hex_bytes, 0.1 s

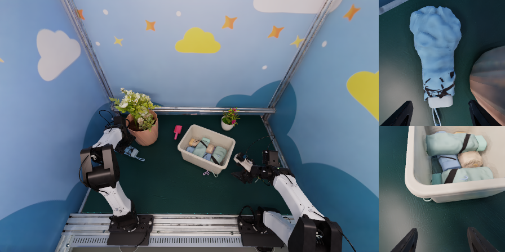R 255 758 368, -64 65 41, 55 1 83, 60. L -370 789 530, -18 94 29, 47 -18 87, 73. Camera 882, 1 75 66, 100 -1 0

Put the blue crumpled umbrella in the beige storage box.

8008008008008008005AA8037FF7FB800800800356
